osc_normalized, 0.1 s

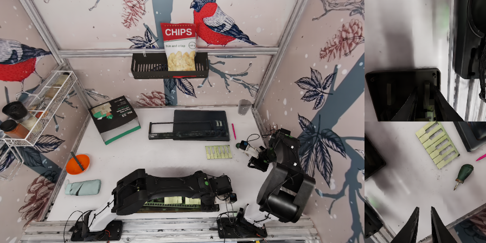R 249 -385 112, 19 28 -94, 82 -57 0, 20. L 95 -183 26, -1 -24 -97, -100 4 0, 26. Camera -131 -52 874, 65 -1 -76, -2 -100 0

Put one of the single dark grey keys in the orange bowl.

[0.000, 0.000, 0.000, 0.000, 0.000, 0.000, 0.56, 0.000, 0.000, 0.002, 0.000, 0.000, 0.000, 0.44]
